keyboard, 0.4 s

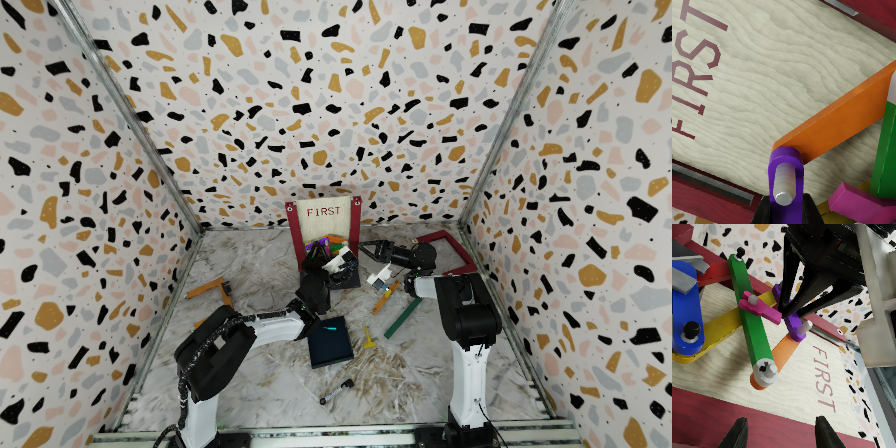R 63 645 508, -96 -15 23, -1 -84 -55, 39. L -68 634 502, -6 -9 99, 44 89 11, 16. Camera 865, -2 73 68, 100 2 0

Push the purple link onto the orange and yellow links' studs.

L> a1 x16
